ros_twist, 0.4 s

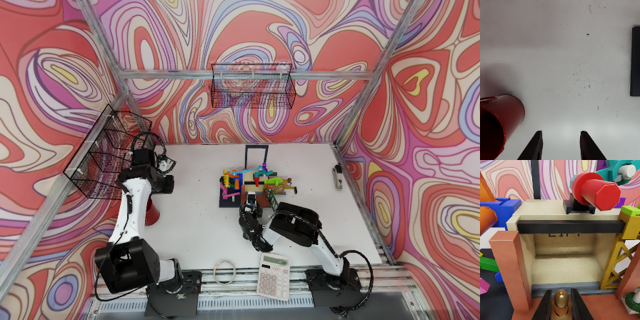R 336 -6 61, 99 -10 -8, -10 -99 3, 16. L 309 347 200, 40 -5 -91, -1 -100 5, 33. Camera -123 65 890, 64 -2 -77, -2 -100 1

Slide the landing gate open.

right_twist: {linear: {x: 0.044, y: 0.002, z: -0.009}, angular: {x: 0.00, y: -0.01, z: 0.00}}
right_gripper: {position: 0.000}
left_twist: {linear: {x: 0.000, y: 0.000, z: 0.000}, angular: {x: 0.00, y: 0.00, z: 0.00}}
left_gripper: {position: 0.033}
